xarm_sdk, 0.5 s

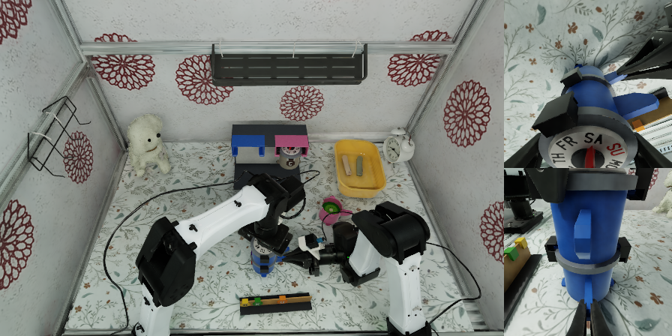R 239 -46 41, -1 99 -16, 100 1 -1, 7. L 238 22 137, -1 0 -100, -52 -86 0, 77. Camera -124 62 897, 64 -1 -77, -2 -100 0
right.set_servo_cartesian([238.8, -46.4, 40.8, -175.5, -81.0, 85.9])
right.set_gripper_position(61)
left.set_servo_cartesian([237.9, 22.1, 136.5, 179.8, 0.4, -31.0])
left.set_gripper_position(690)

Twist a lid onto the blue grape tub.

right.set_servo_cartesian([238.7, -46.5, 40.8, -175.1, -81.0, 85.4])
right.set_gripper_position(371)
left.set_servo_cartesian([238.0, 21.4, 136.5, 179.8, 0.4, -33.6])
left.set_gripper_position(810)
